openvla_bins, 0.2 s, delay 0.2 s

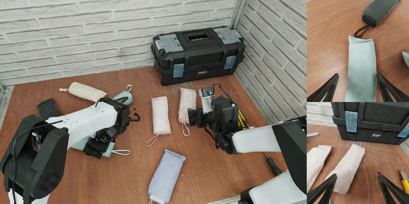R 191 24 784, -18 -38 91, 96 -25 9, 94. L -225 149 723, -61 42 67, 21 -73 64, 87. Camera 701, 0 -63 -78

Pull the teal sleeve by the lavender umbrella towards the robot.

128 128 128 128 128 128 255 128 129 129 128 128 128 233
